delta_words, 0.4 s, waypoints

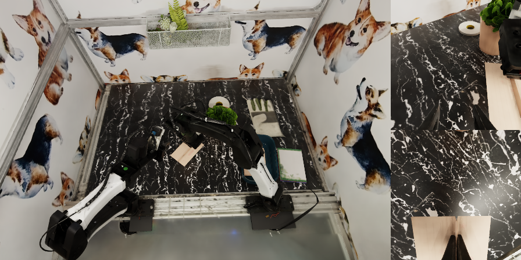R -31 868 451, 12 98 12, 77 -2 -63, 2. L -164 826 440, 44 48 76, 85 3 -52, 40. Camera 983, -2 86 52, 100 3 0

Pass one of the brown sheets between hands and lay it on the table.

R left 14 up 2 away 13 tipaway 1 cw 4 tipright 1 close 2 L right 57 down 5 near 47 tipnear 2 cw 12 close 1
